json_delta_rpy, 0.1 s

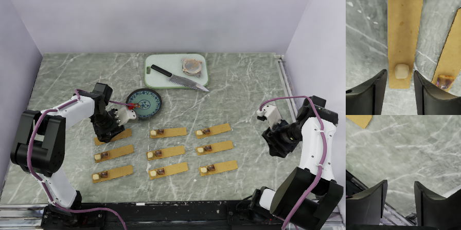R 190 -368 129, 25 29 -92, 74 -67 -1, 40. L 295 225 24, 8 -22 -97, -93 -36 0, 40. Camera -179 6 955, 52 -3 -85, -2 -100 3

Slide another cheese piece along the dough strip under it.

{"left": {"position": {"x": 0.2, "y": -0.1, "z": 0.4}}}
